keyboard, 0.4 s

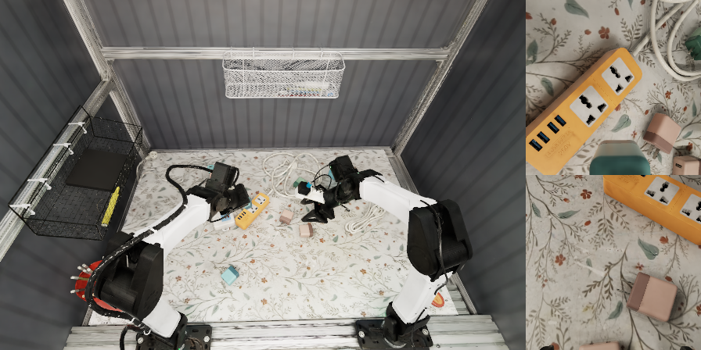R 143 748 463, -70 71 2, 5 2 100, 66. L -65 726 492, 35 78 52, 86 -49 16, 26. Camera 874, 0 77 64, 100 0 0

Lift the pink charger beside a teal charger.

R> d33 f25 s3 i2 q2 l6 L> a28 f13 w18 q5 j15 x25
